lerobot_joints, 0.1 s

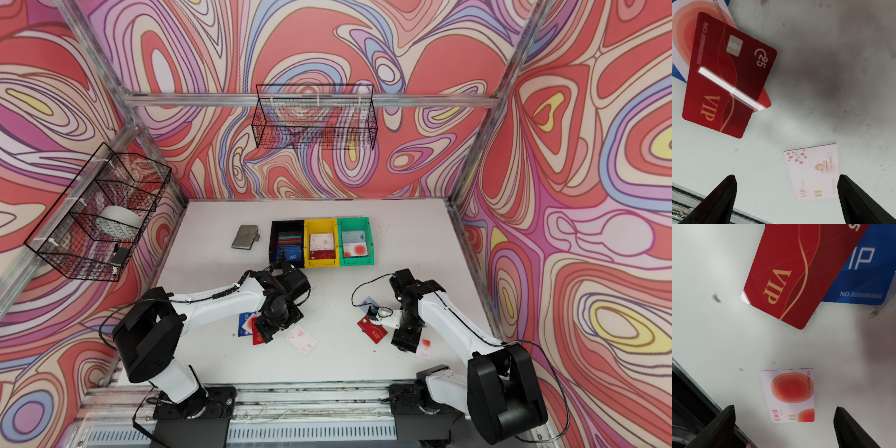R joints 15 70 38 -62 1 -52, 152 -263 55, -3 -2 -100, 92 -39 -2, 71. L joints -50 96 60 -55 1 -87, 181 92 53, -2 1 -100, 62 -79 -2, 71. Camera -127 -58 908, 63 -1 -77, -1 -100 0
{"right_j1.pos": 15.5, "right_j2.pos": 70.2, "right_j3.pos": 38.2, "right_j4.pos": -61.6, "right_j5.pos": 1.0, "right_j6.pos": -51.7, "right_grip.pos": 78, "left_j1.pos": -49.9, "left_j2.pos": 95.9, "left_j3.pos": 60.1, "left_j4.pos": -54.9, "left_j5.pos": 0.6, "left_j6.pos": -87.1, "left_grip.pos": 78}

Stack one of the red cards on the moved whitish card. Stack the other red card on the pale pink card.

{"right_j1.pos": 23.7, "right_j2.pos": 74.7, "right_j3.pos": 42.5, "right_j4.pos": -59.3, "right_j5.pos": 1.5, "right_j6.pos": -31.5, "right_grip.pos": 79, "left_j1.pos": -45.5, "left_j2.pos": 91.0, "left_j3.pos": 56.5, "left_j4.pos": -55.4, "left_j5.pos": 0.1, "left_j6.pos": -72.4, "left_grip.pos": 79}
